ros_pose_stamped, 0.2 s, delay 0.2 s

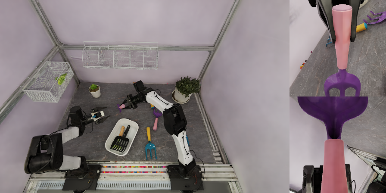R 371 94 167, -17 86 -49, -71 -45 -55, 24. L 327 199 159, 56 -81 -20, -74 -37 -57, 58. Camera -120 -46 889, 63 -2 -78, 0 -100 2
right_pose: {position: {x: 0.3706, y: 0.0939, z: 0.1669}, orientation: {x: -0.811, y: 0.295, z: 0.263, w: 0.432}}
right_gripper: {position: 0.0236}
left_pose: {position: {x: 0.3273, y: 0.1991, z: 0.1595}, orientation: {x: 0.544, y: -0.550, z: 0.624, w: 0.111}}
left_gripper: {position: 0.0578}

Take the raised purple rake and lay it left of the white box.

right_pose: {position: {x: 0.3577, y: 0.1032, z: 0.2029}, orientation: {x: -0.769, y: 0.259, z: 0.325, w: 0.486}}
right_gripper: {position: 0.0000}
left_pose: {position: {x: 0.3276, y: 0.1965, z: 0.1771}, orientation: {x: 0.516, y: -0.541, z: 0.653, w: 0.117}}
left_gripper: {position: 0.0585}
